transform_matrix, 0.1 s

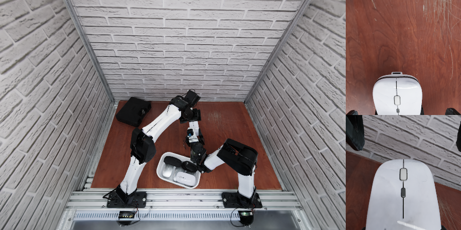R 364 -75 131, 100 -9 -4, -7 -91 41, 56. L 404 -52 203, 31 -39 -87, -8 -92 39, 78. Camera -111 83 882, 63 -2 -78, 0 -100 2
right matrix: 0.071 -0.066 0.995 0.364 0.404 -0.910 -0.089 -0.075 0.912 0.409 -0.038 0.131; gripper: 0.056
left matrix: 0.948 -0.082 0.309 0.404 0.048 -0.919 -0.392 -0.052 0.316 0.386 -0.867 0.203; gripper: 0.078

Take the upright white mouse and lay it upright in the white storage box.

right matrix: 0.066 -0.082 0.994 0.365 0.389 -0.916 -0.101 -0.076 0.919 0.394 -0.028 0.137; gripper: 0.041
left matrix: 0.948 -0.082 0.309 0.404 0.049 -0.918 -0.393 -0.053 0.316 0.388 -0.866 0.203; gripper: 0.079
